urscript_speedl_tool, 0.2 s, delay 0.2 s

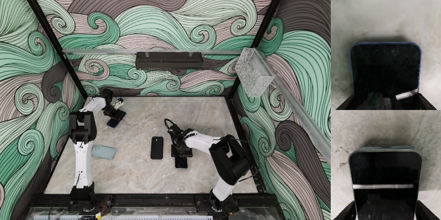R 93 853 383, 0 99 12, 100 0 -2, 71. L -338 866 667, 11 97 23, 90 0 -43, 71. Camera 883, 0 76 65, 100 0 0

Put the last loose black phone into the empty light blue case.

speedl(in_tool([0.000, 0.000, 0.000, 0.00, 0.00, 0.00]), a=5) # right
rq_move(102) # right
speedl(in_tool([0.033, 0.006, -0.135, 0.11, 0.22, 0.00]), a=5) # left
rq_move(101) # left
